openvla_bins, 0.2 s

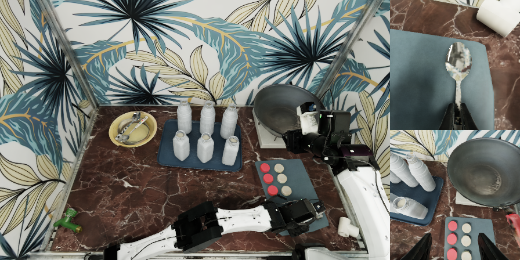R 326 19 743, -11 -17 98, 99 -11 9, 58. L 394 335 840, 67 28 69, 28 76 -58, 9. Camera 884, 1 -61 -79

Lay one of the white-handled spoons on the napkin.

128 128 128 128 128 128 163 128 128 128 128 128 128 0
